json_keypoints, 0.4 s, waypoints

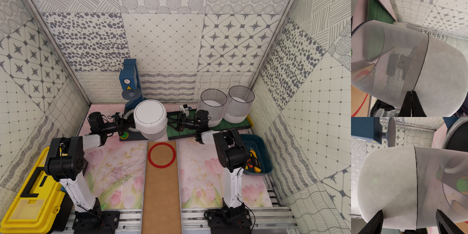R 438 -27 191, 22 98 1, 14 -2 -99, 74. L 433 172 178, 33 -94 -5, 22 2 97, 3. Camera -110 -44 889, 63 -2 -77, -2 -100 1
{"right": {"points": [412.3, -144.3, 189.2, 431.4, -26.3, 237.3, 444.8, -27.9, 144.5]}, "left": {"points": [393.2, 285.2, 184.7, 435.2, 172.3, 189.5, 430.1, 171.8, 167.2]}}

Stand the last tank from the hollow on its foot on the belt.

{"right": {"points": [379.3, -150.8, 215.4, 358.7, -29.2, 252.6, 417.3, -33.1, 179.2]}, "left": {"points": [375.1, 228.3, 220.5, 403.9, 111.6, 229.0, 409.1, 113.4, 207.7]}}
